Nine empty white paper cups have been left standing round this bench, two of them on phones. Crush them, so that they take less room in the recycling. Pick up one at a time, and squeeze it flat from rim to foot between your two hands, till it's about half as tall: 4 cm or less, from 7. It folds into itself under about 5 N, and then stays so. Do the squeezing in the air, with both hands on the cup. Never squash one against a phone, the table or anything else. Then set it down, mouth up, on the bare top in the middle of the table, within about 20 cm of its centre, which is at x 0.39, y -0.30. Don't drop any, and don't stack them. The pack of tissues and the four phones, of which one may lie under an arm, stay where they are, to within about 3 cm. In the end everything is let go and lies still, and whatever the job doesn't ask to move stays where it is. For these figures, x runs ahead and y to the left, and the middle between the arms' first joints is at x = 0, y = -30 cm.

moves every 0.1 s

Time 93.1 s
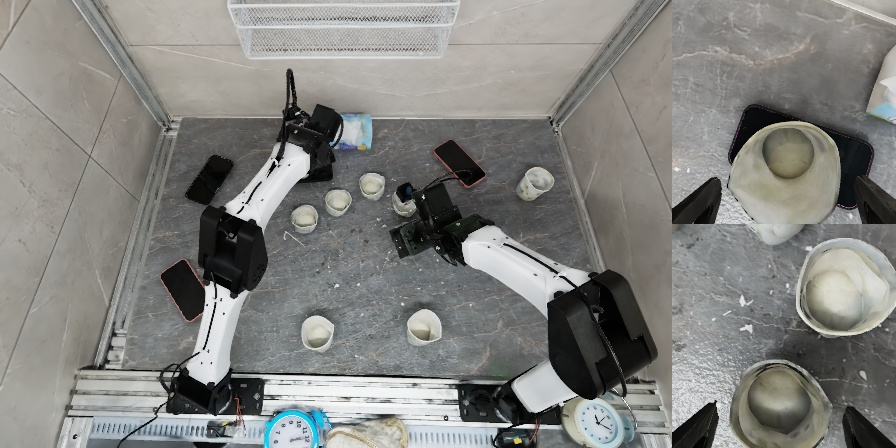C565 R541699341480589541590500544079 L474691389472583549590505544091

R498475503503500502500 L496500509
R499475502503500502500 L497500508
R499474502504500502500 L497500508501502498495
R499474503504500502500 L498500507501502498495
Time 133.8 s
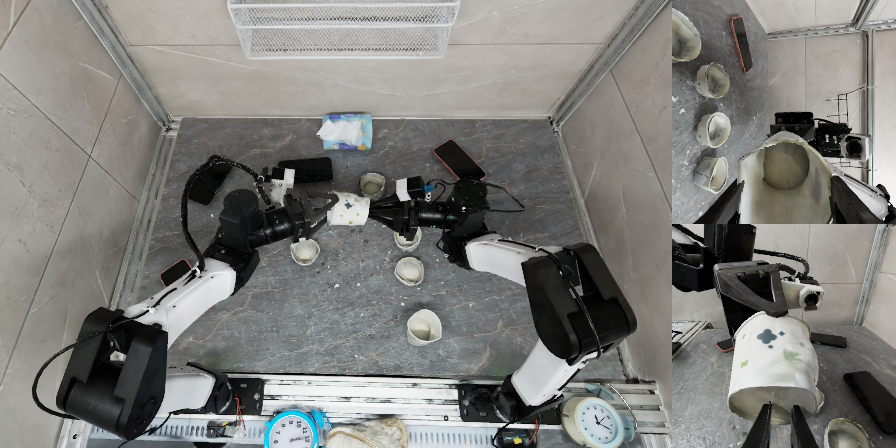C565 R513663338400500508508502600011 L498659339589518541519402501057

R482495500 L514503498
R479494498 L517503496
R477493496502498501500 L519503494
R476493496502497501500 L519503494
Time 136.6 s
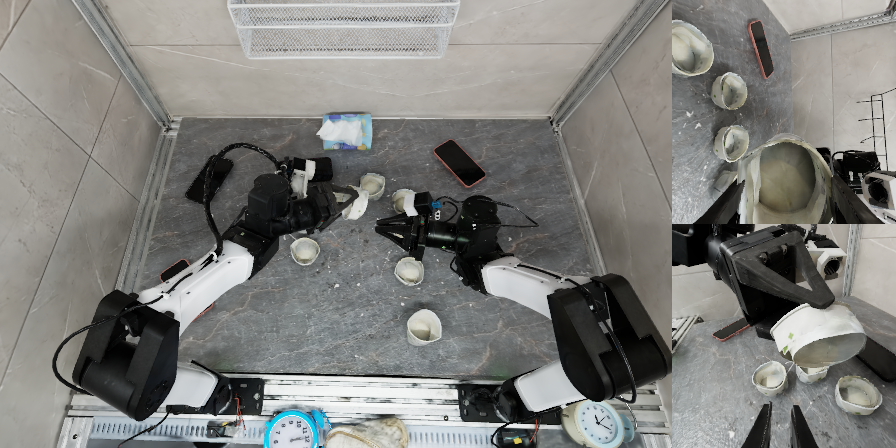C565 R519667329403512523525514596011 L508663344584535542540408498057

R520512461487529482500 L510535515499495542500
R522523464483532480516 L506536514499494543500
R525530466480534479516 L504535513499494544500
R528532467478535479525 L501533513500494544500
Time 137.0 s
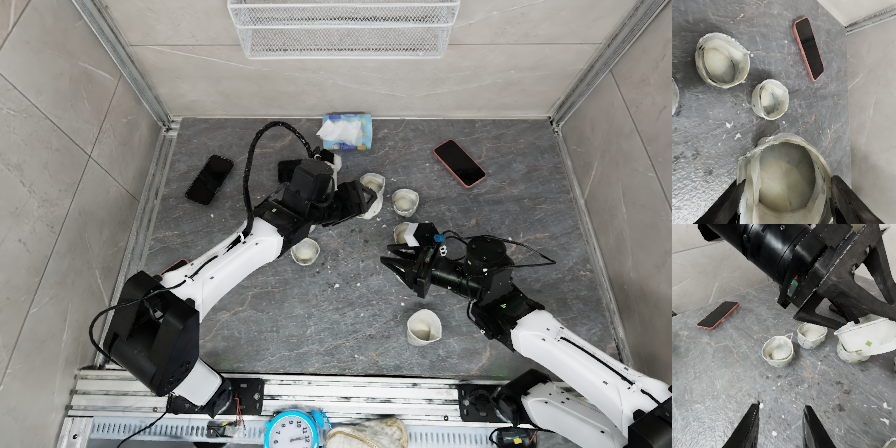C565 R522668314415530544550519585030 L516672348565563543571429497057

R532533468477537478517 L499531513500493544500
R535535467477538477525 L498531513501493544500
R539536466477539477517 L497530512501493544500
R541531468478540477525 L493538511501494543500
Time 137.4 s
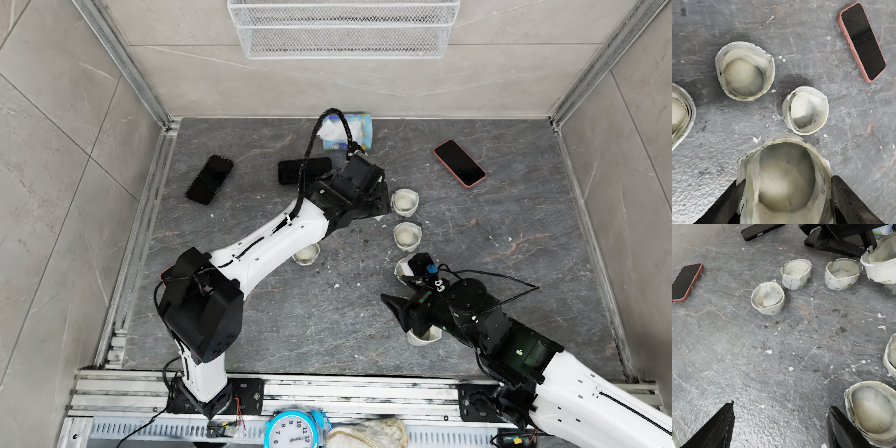C565 R527676298437557553574523563062 L523681353537581546591460497057

R542520470481541478517 L490546509501494543500
R542513470484542479525 L484552505501494537500
R544513468486542479517 L482552503501494532500
R545515469487540480509 L480538501501495524500
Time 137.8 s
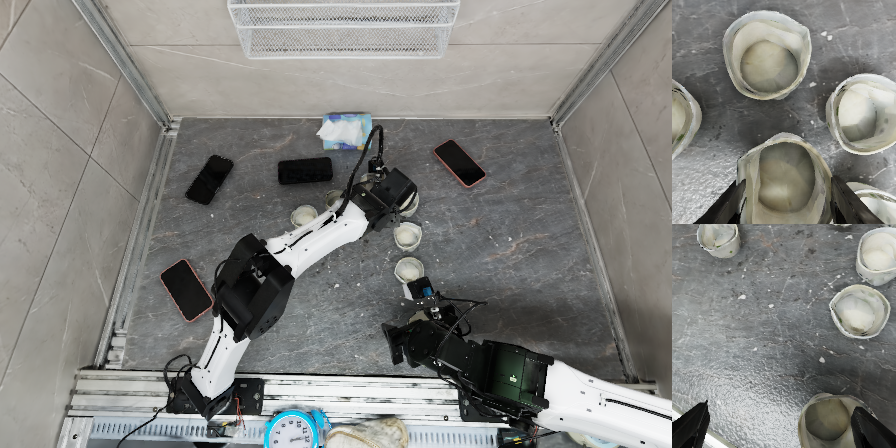C565 R532681284468578553593515534090 L523699353509589545600490499057

R545513470490538482500 L483523505503496517500
R540507476493533485500 L487506506504497511500
R534504480495528488500 L490496505504497507500
R526499491499520492500 L491496504503497506500
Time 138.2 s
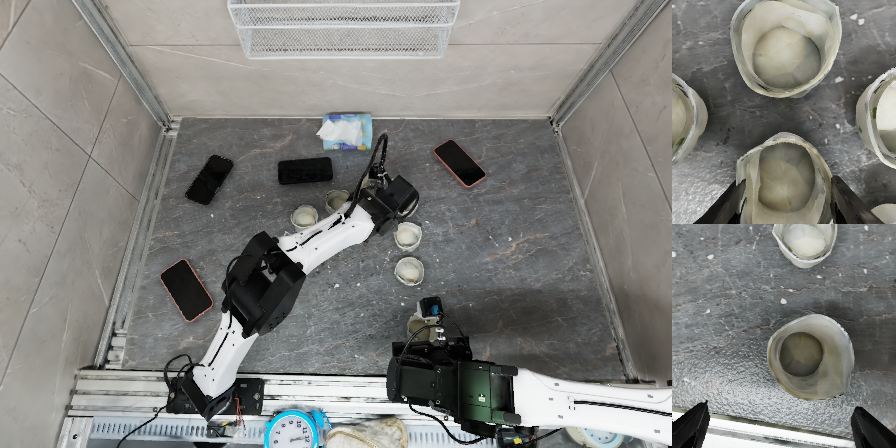C565 R540686275494588548600503507090 L521704354502589546600498500057

R519497498501513495500 L492497503503498505500
R513495502503507497500 L493497503502498505500
R508494503503504498500 L493497503502498505500
R505494503503502498500 L494497502502498504500
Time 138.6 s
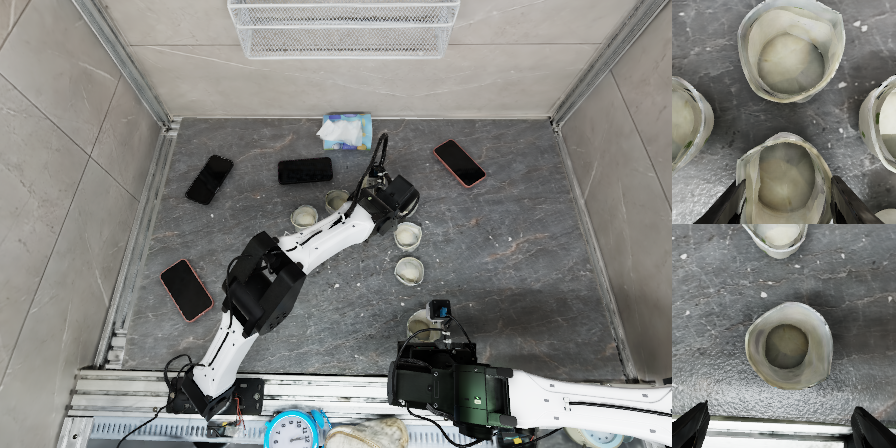C565 R542686274499588547600502498090 L520703355500588548600500501057

R504494503504501498500 L495499500501499503500
R503495503504500498500 L496500499
R503497503503500498500 L498500498
R502498503
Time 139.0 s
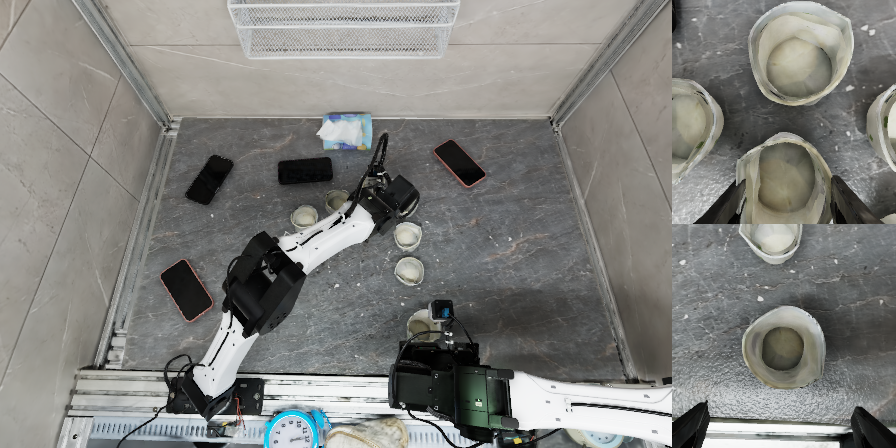C565 R543685274500587549600501498090 L519703355498587549600502501057

R501499502
hold
hold
hold
hold
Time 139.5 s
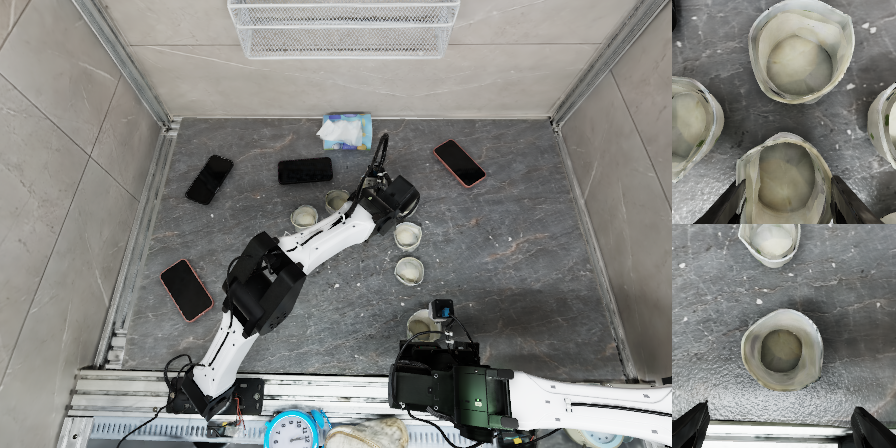C565 R543684274501587550600500498090 L519703355497587548600502501057

R500503502 L501500500500500500524
R499505504 L501500500500500500524
R499506505 L500500500500500500514
R499508506 L501499500
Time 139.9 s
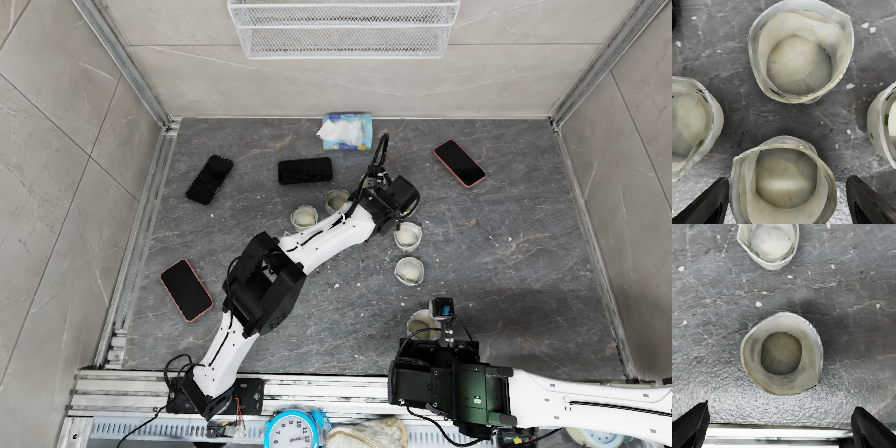C565 R543684275501586550600501497090 L519703354497587548600502501080

R499510506 L500498500
R500511505 L500498500
R501512505 L501495501
R501513505 L501492501
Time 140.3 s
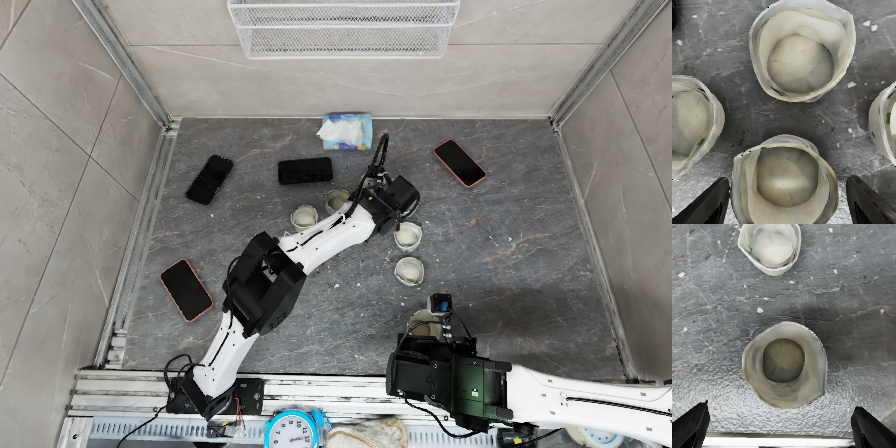C565 R543686278501586551600501496090 L519703354497588548600503501080

R501512505 L501490501
R501513505499497499500 L501489501
R501513505499497499500 L500488500
R501513504 L500488500
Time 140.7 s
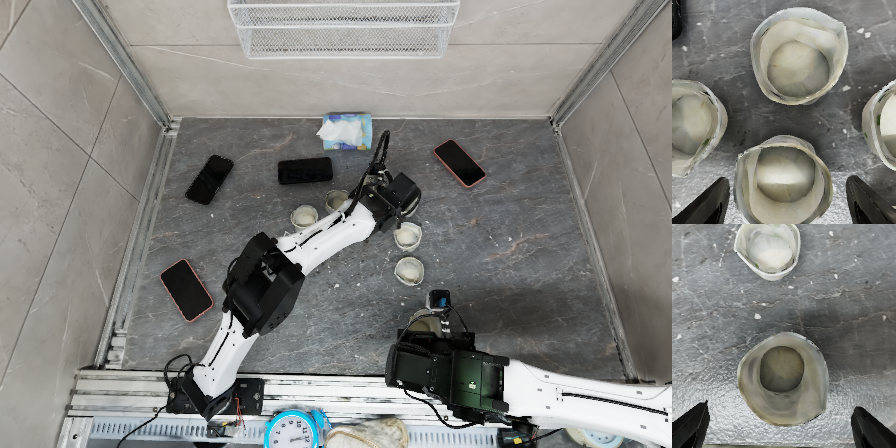C565 R543687280501586551600501496090 L519701355497588548600503501080

R500512504 L500488500
R500512504 L500486500
R500513504 L501484501
R500513503 L501484501
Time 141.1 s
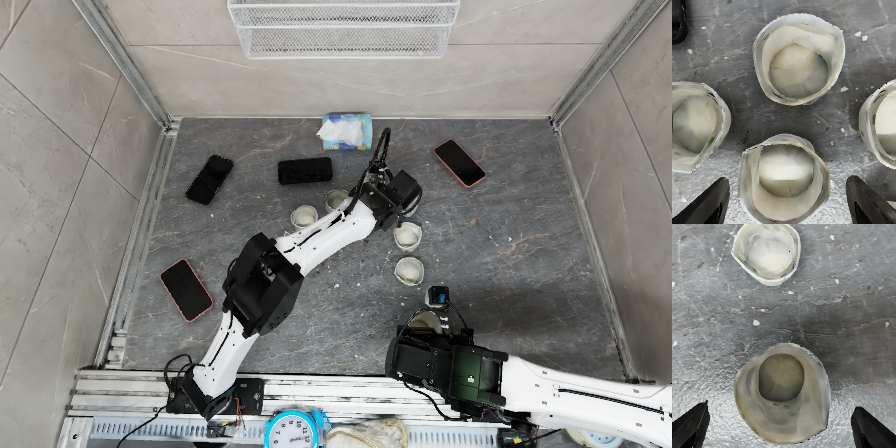C565 R543689282501586551600500496090 L519699355497588548600503501080

R500514503498498499500 L500484500
R500513503 L500485500
R500513503498498500500 L500483500
R500513503498498500500 L501481501
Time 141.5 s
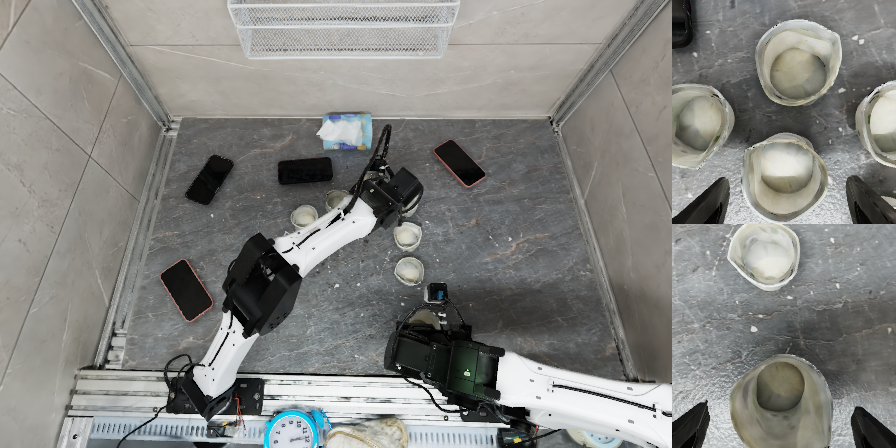C565 R543691284502586552600500496090 L519697355496588548600504501080

R499513502498497500500 L501482500
R499512501497497500500 L500482500
R499512500497497500500 L500482500
R499511499497498500500 L500481500
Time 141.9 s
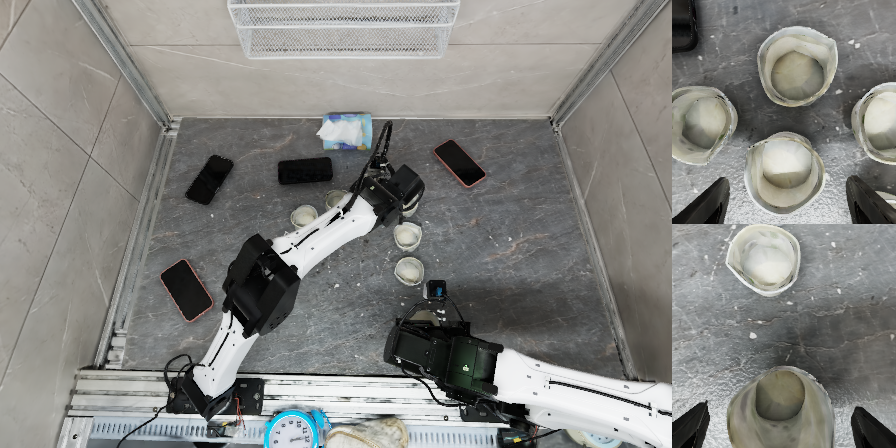C565 R543692286502585552600500496090 L519694355496588547600504501080

R499511497497497500495 L500480500
R500510497497498500495 L500481500
R500509496497498501500 L500481500
R500509496497498501490 L500480500
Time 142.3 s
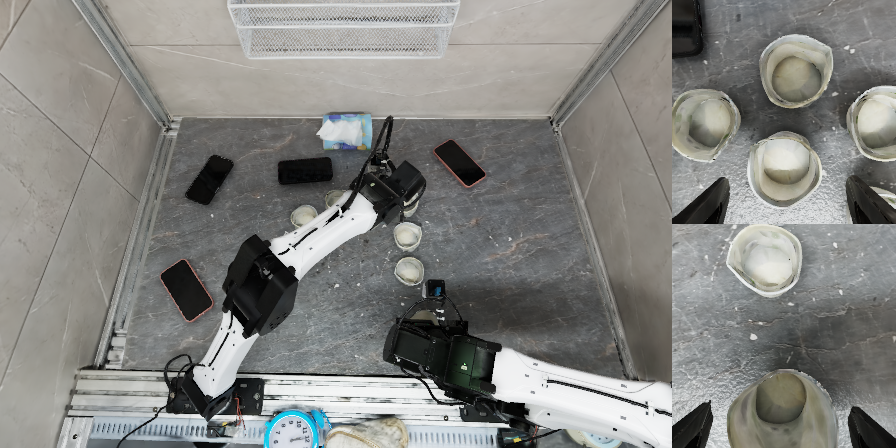C565 R543692286502585552600499497084 L519692355496588548600504501080

R500509496497498500490 L500480500
R500507496497498501494 L499482499
R499501497498499501475 L500484499
R499498498499499501475 L500487499
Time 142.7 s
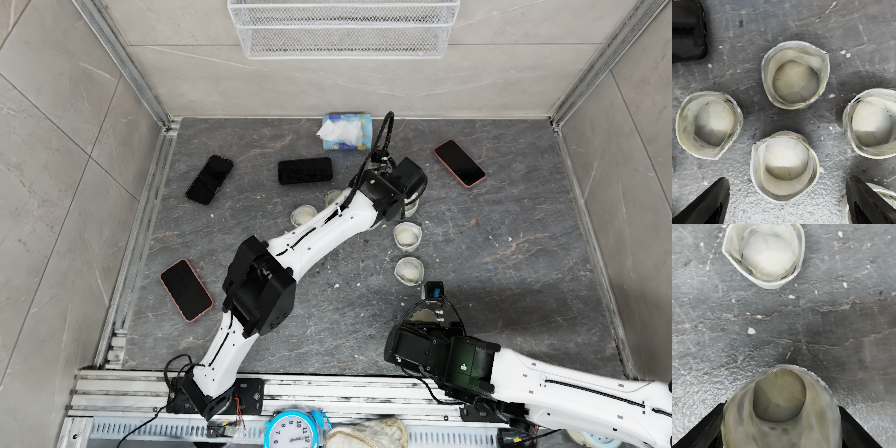C565 R543694285502586550600499498061 L519689355496588547600504501080

R499497499499500501486 L500489500
R499497499499500501495 L500489500
R499497499 L500489501
R499497499 L500489501
R499497499499500501506 L500490501
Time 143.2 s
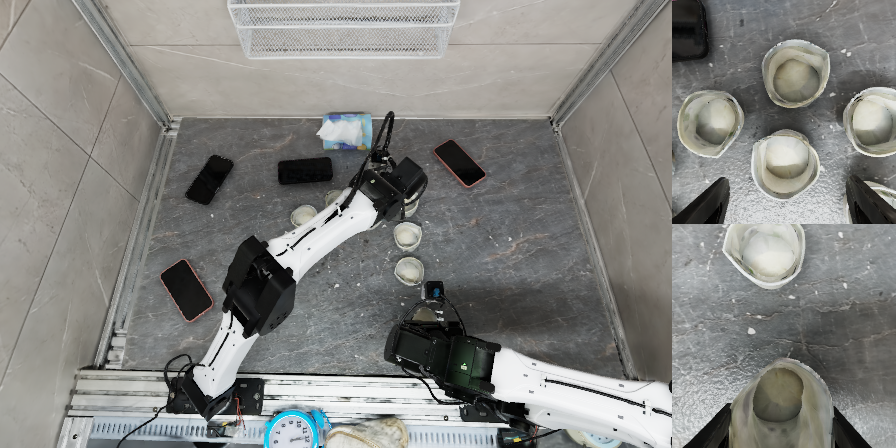C565 R543694285502587550600499498056 L519689355496588547600504501080

R499497499 L500490501
R499497499 L500491500
R499497499 L500493500
R499497500 L500496500
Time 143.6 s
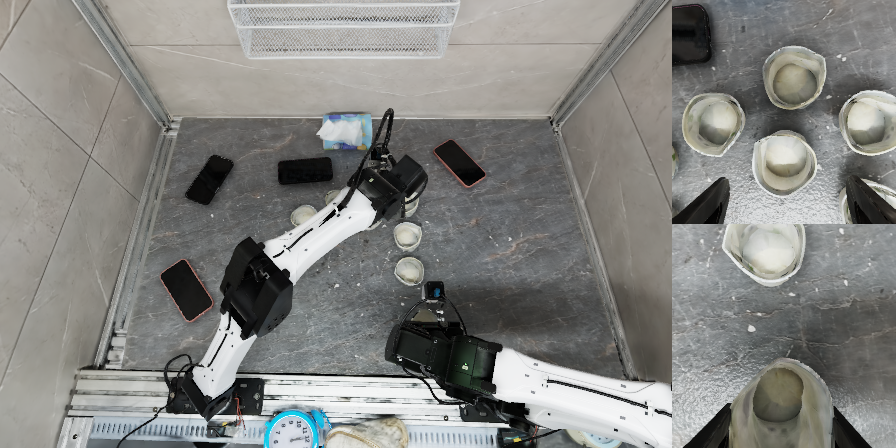C565 R544694285501587549600499499056 L519687355497587548600503501080

R499497501
R499497502 L500502500
R499498502 L500503500
R499498502 L500502500
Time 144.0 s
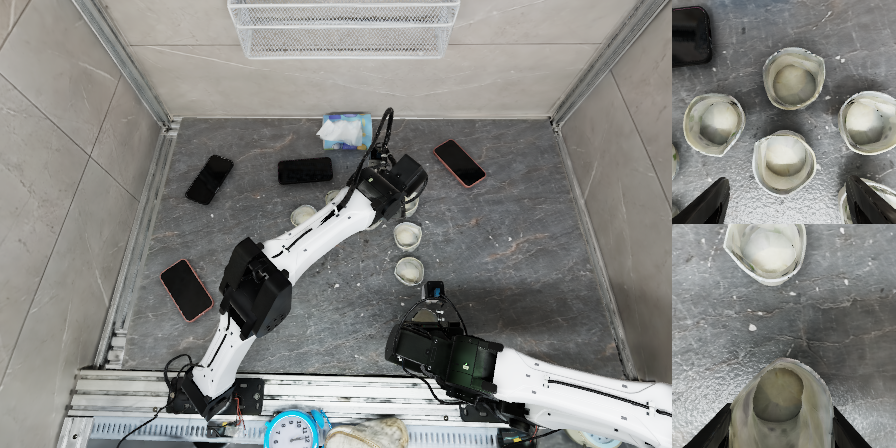C565 R543694285501587549600500499056 L519686355497587549600502501080

L500502500
L500503500
L500502500
L500502500
L500502500
L500502500
L500502500
L500502500
L500502500
L500502500
L500502500
L500502500
L500502500
L500502500
L500502500
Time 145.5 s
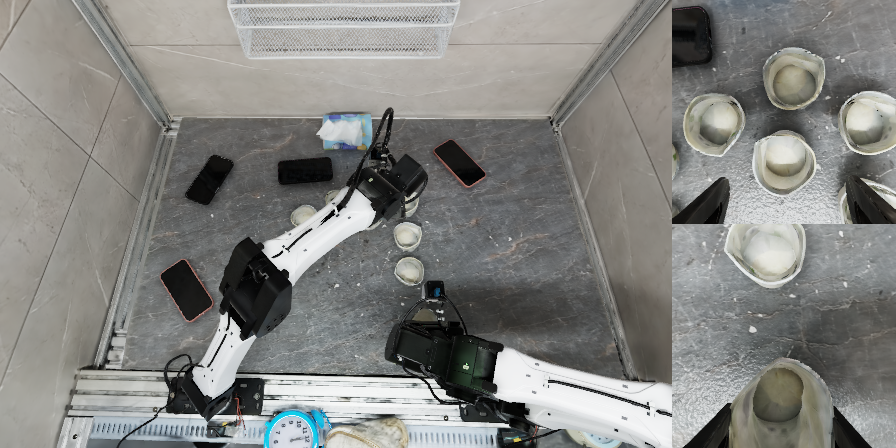C565 R543693285501587549600500499056 L519686355497587549600502501080

R499490500500500503500 L498488499501502499490
R499481501500500505500 L497473497502504498490
R497464508500500513500 L491465492507512493484
R496454513498499518500 L486458487512519489489
